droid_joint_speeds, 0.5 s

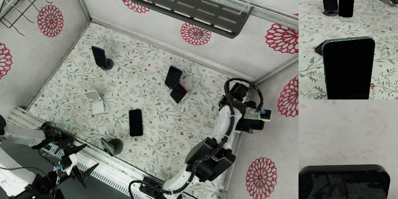R joints -12 133 110 -45 61 63, 469 -550 147, 1 -90 -43, -100 -1 0, 93. L joints -121 84 48 -63 -71 -104, 27 44 169, 84 -45 -31, -45 -89 6, 92. Camera 161 -170 853, 27 13 -95, 43 -90 0

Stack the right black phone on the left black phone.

[-0.02, -0.01, -0.04, 0.09, -0.01, -0.06, 0.00, 0.00, 0.00, 0.00, 0.00, 0.00, 0.00, 0.00]
